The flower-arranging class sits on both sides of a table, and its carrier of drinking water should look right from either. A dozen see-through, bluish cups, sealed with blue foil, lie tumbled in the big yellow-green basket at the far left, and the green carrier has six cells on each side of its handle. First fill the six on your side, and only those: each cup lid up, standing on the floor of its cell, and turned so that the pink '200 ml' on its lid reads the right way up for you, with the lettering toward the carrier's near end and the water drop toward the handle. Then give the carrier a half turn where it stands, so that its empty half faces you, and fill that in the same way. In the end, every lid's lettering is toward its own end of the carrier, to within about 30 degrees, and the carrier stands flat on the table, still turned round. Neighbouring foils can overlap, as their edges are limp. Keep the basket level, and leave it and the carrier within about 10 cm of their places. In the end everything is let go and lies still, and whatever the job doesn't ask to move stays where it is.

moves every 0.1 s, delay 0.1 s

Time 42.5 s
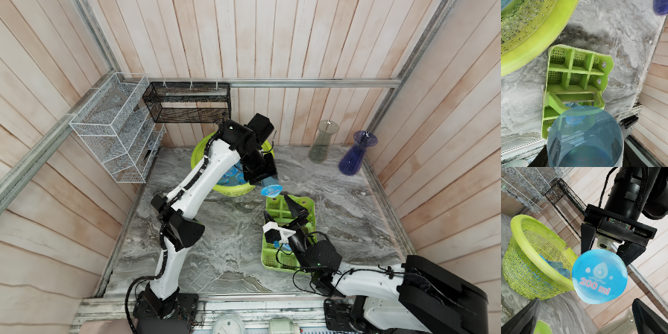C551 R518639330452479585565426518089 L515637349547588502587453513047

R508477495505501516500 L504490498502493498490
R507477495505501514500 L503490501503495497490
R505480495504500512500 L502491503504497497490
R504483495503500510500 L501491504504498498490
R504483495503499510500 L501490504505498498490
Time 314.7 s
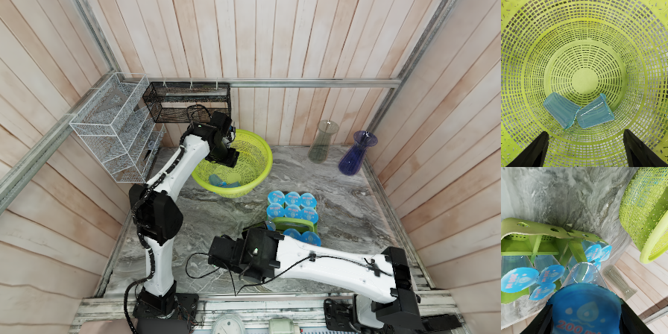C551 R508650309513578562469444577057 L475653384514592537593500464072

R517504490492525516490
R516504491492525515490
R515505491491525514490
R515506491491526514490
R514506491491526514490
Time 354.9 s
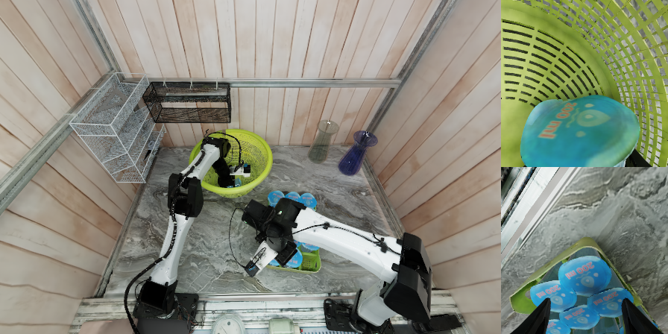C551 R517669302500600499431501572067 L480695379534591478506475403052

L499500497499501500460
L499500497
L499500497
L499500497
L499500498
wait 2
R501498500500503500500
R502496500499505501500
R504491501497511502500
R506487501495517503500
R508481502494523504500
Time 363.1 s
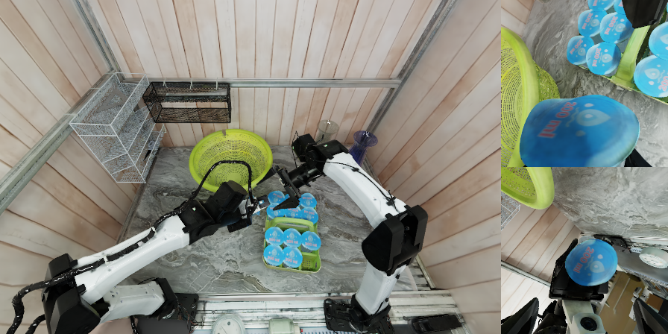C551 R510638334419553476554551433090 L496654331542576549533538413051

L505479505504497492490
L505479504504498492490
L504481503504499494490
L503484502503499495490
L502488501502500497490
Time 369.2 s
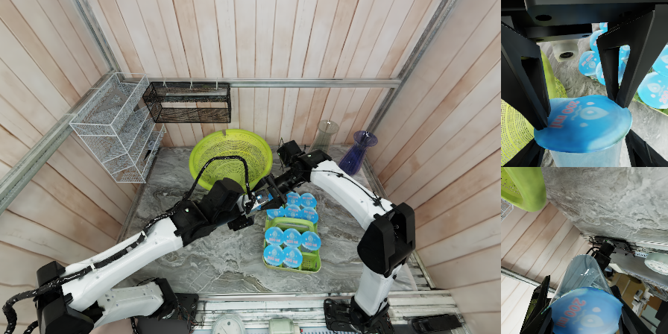C551 R500645333419552474555552435056 L496645332547569555538540417076

R521497499516494498490 L463488489497500503500
R520496499514495497490 L470494493497500504500
R524494497518493496490 L471495495496501504495
R528493494522490495490 L470497495496502505495
R532492491526487494490 L470499497496502504500
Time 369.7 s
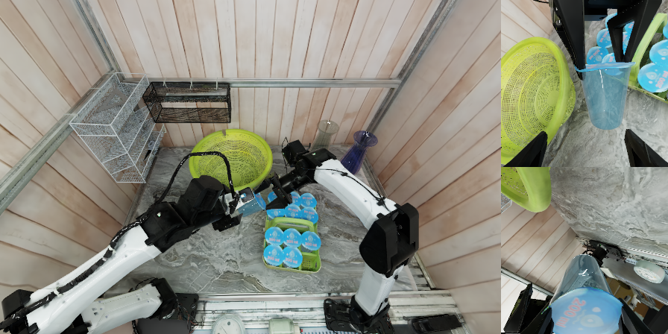C551 R505645333421556475559559445056 L486638329547568556540540418073

R535491490527486494490 L476499495497503503500
R534492488527484493490 L488504494497504503500
R533495486526482492490 L495508494496504504500
R531497484525481491490 L498509496497503503500
R530498483525480491490 L498508497497502503500
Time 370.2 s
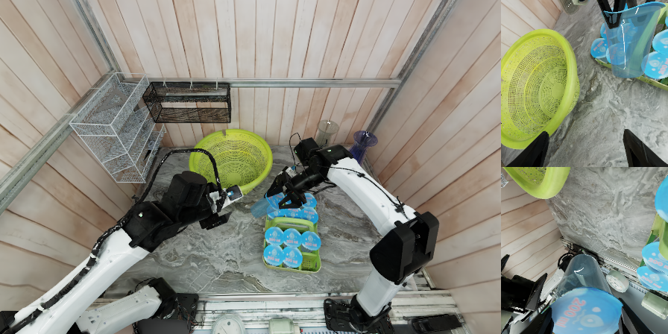C551 R515643331426565481568569474056 L479635329547569556539540417071

R529497482524480491490 L498507498497501502500
R529497481523479491490 L498507498497501502500
R528498480522478491490 L498506499
R528500480521478491490 L498505500
R527501479520477491490 L499504500
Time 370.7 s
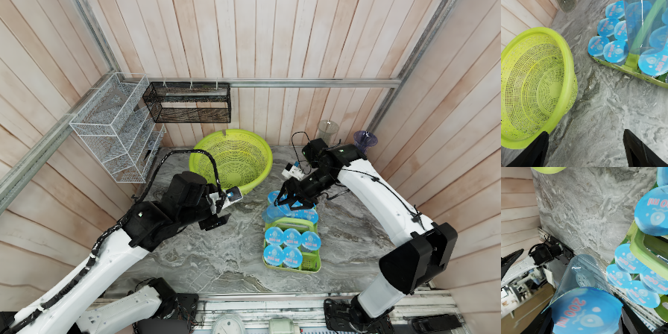C551 R523642326435574483574567510056 L479636328546570554538539416071

R526501480520477491490 L500503500
R524501480520476491490
R524501480519476490490
R523502479518475490490
R522502480517475490490
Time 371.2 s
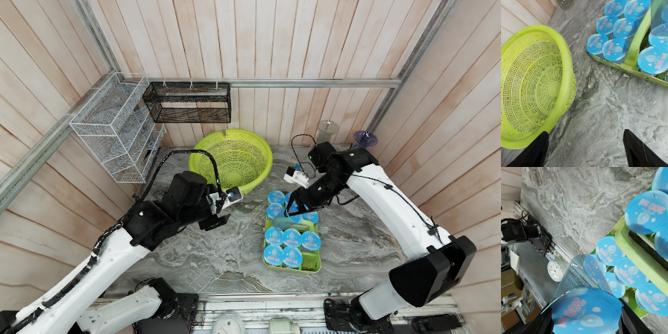C551 R530643321444581485571556543056 L479637328546571553537539416071

R520504479516474490490
R519504478516474490490
R518505478515473490490
R518505479515473490490
R517505481514473489490
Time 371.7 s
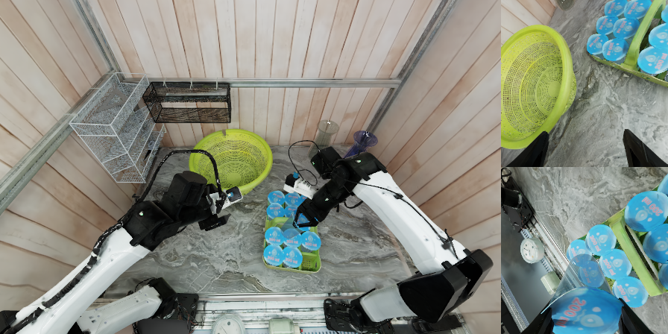C551 R536644316453588487557541571056 L479637328546571553537539416071

R517507481514473489490
R517507482513473489490
R518508482513472489490
R517508484512472488490
R517509485512472488490
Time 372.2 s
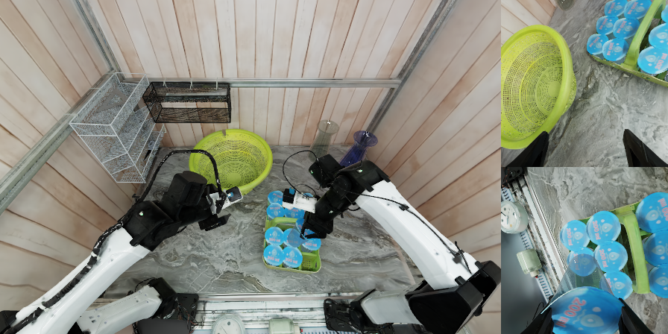C551 R539647310464593489535524591056 L479637328546571553537539416071

R517510486511472488490
R517510486511472488490
R517511487511472488490
R516511489511472488490
R516512491510472488490
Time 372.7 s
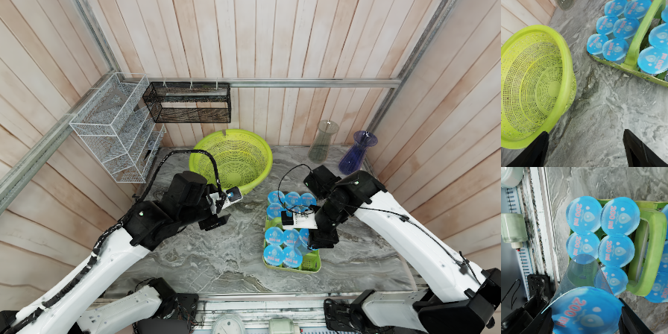C551 R542651305477597490505512599056 L479637328546571553537539416071

R515513492510472488490
R515513493509473488490
R515512494508476489490
R514508496508479490490
R513507497507482491490
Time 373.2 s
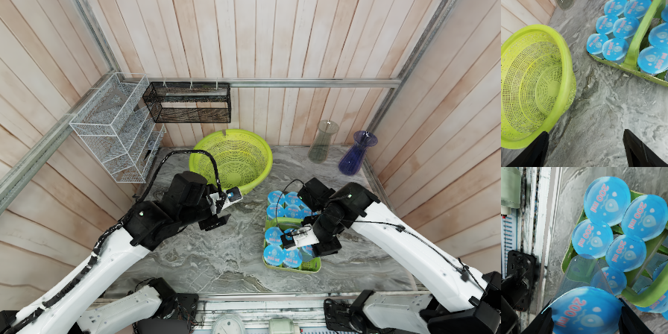C551 R544656302488599493475504597056 L479637328546571553537539416071

R512506497506484491490
R512506498505485491490
R512505498505487492490
R512504498504489493490
R511503498504490493490
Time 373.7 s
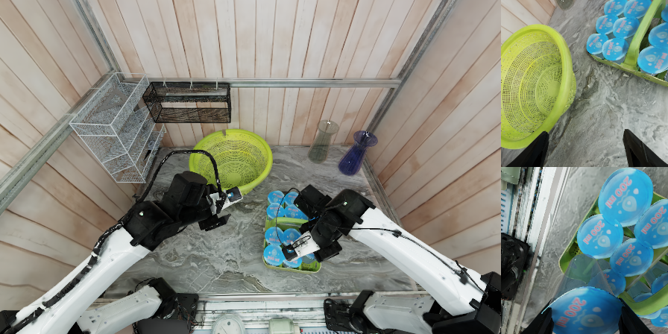C551 R545660301494600496460501591056 L479637328546571553537539416071

R510501498503492494490
R510500499503494494490
R510499499502496495490
R510498499502497495490
R510498498502497495490
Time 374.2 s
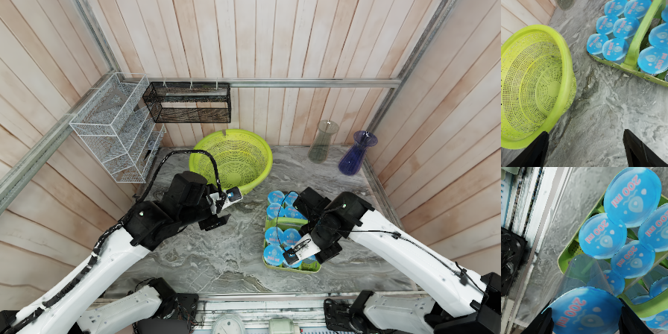C551 R546660301495600497454500589056 L479637328546571553537539416071

R510498498502498495490
R509499498501498495490
R507500497500499496490
R505500497499499497490
R503500498
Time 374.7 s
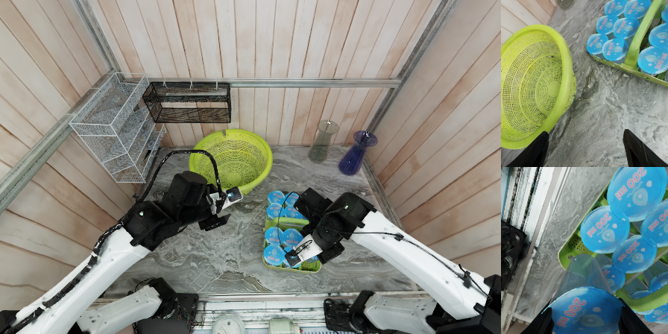C551 R548660301499600500453500588056 L479637328546571553537539416071

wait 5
R499501500
R498501500
R498503501
R497506501
R496510501
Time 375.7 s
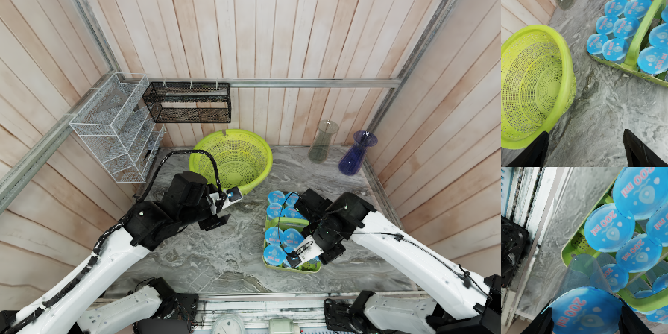C551 R548660300500600499452501588056 L479637328546571553537539416071

R496513501
R495514502
R496515502
R496514502
R497513501
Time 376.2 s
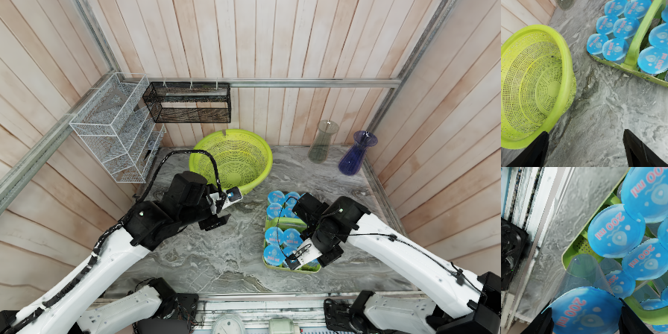C551 R549665299502600497452503588056 L479637328546571553537539416071

R497510501502500502490
R497508500503500503490
R497508501503500503490
R497509501502500502490
R496513503
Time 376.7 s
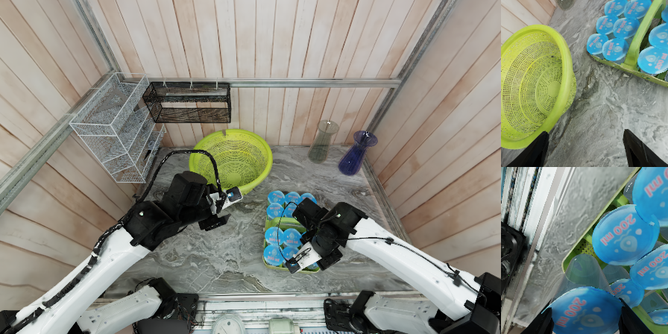C551 R549669298502600498452503587056 L479637328546571553537539416071

R495516503
R495520503
R495521504
R495519505502500502490
R494516505502500502490
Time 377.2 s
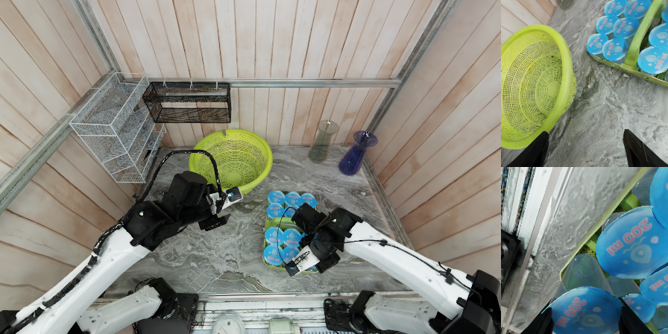C551 R550675298502600498452503587056 L479637328546571553537539416071

R495514505
R495513505
R496513504
R496512504
R497511503
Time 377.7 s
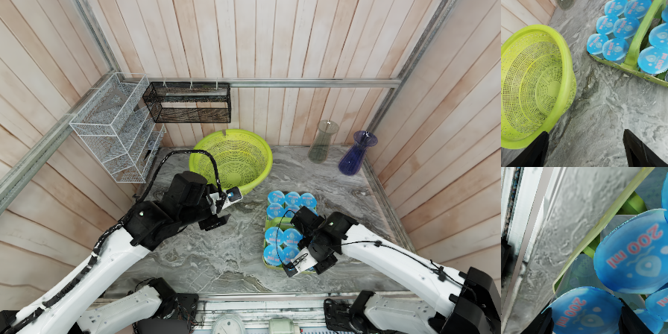C551 R549680298501600499452502587056 L479637328546571553537539416071

R497511503
R497508503
R497506503
R497504503
R497504502
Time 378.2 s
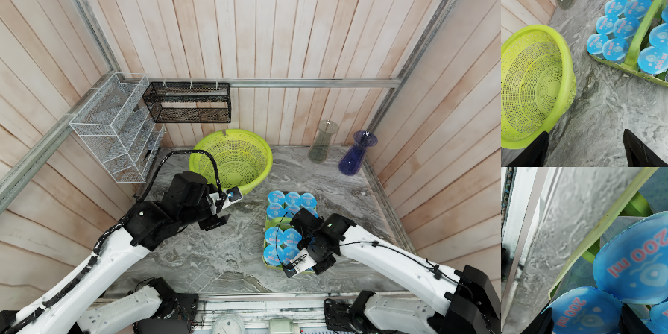C551 R549682298500600499452501587056 L479637328546571553537539416071

R498504501
R498504501
R498503501
R499502501
hold
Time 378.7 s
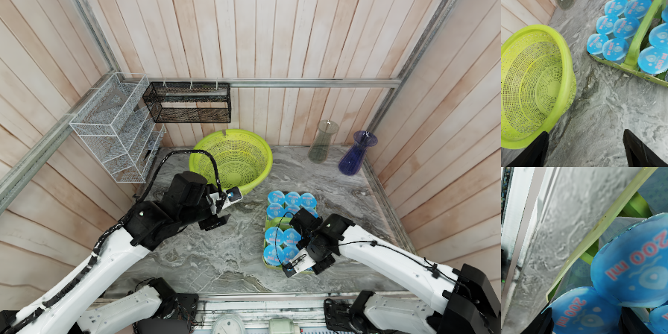C551 R549682299500600499452501587056 L479637328546571553537539416071

hold
R499501500500500501514
R499501500500500500512
R499501500500500500511
hold
hold
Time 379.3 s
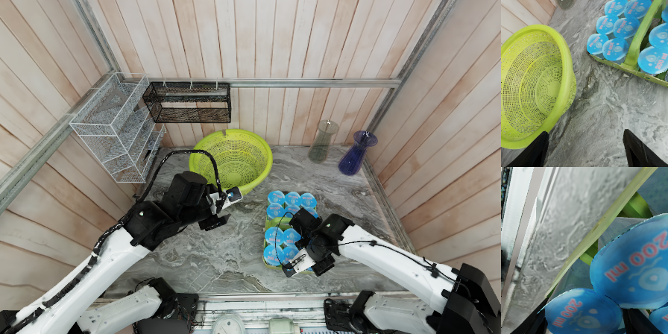C551 R549683299500600499451501587067 L479637328546571553537539416071

hold
R500496499
R500492499
R499480499
R499469499
R502456502501503502500
R507450503502506502500
R516449506503511502500
R524451508503515503500
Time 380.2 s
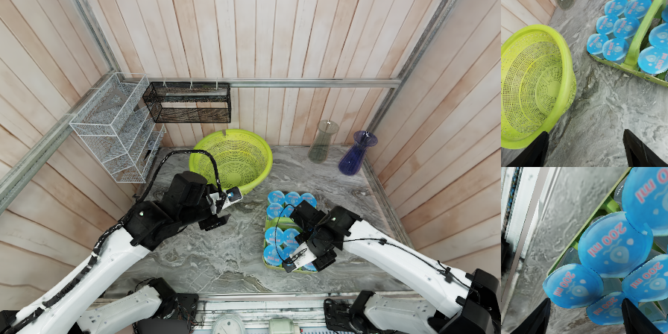C551 R547672301498600502452497588067 L479637328546571553537539416071

R529458508503518502500
R529462507503517502500
R523471502502513502500
R518477500502511501500
R511484497501507501500
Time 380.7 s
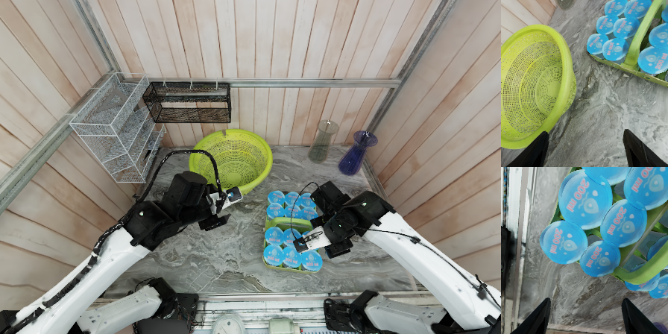C551 R555659307495600508469491595067 L479637328546571553537539416071

R507487497501505501500
R505489498501504501500
R504490498501503501500
R504490499501503501500
R504490499502503501500
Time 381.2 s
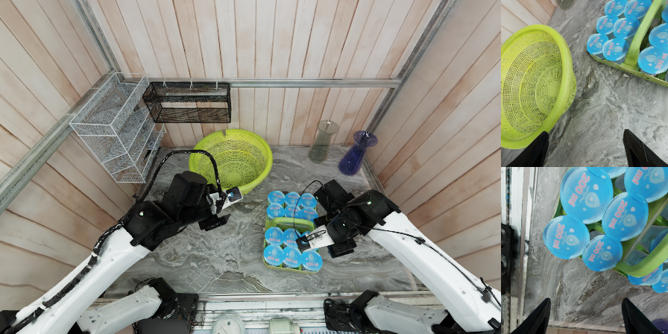C551 R557658306496600507471492595067 L479637328546571553537539416071

R503491499502503501500
R502495498
R501498499
hold
hold
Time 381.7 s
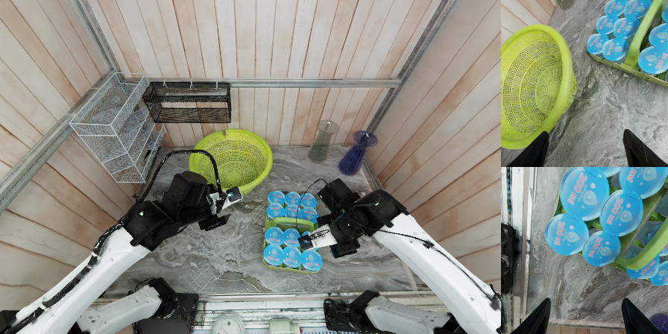C551 R557655306495599509474490596067 L479637328546571553537539416071

hold
hold
hold
hold
hold
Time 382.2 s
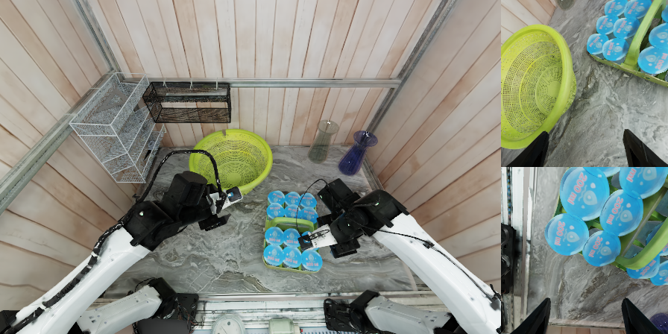C551 R558655306495599509474490596067 L479637328546571553537539416071

hold
hold
hold
hold
hold
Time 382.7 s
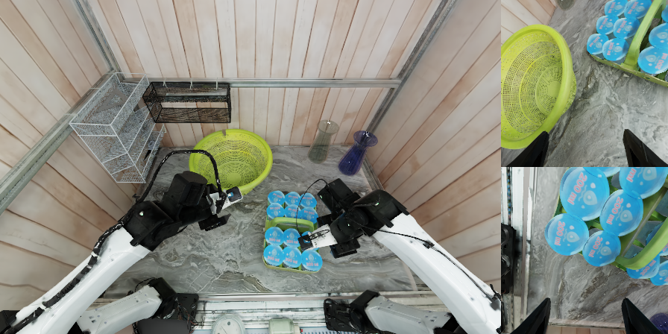C551 R558655306495599509474490596067 L479637328546571553537539416071

hold
hold
hold
hold
hold
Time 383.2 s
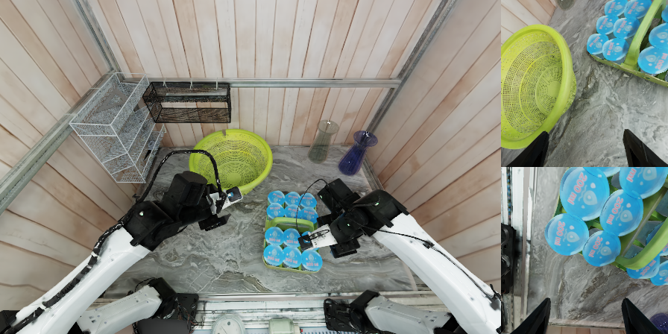C551 R558655306495599509474490596067 L479637328546571553537539416071

done
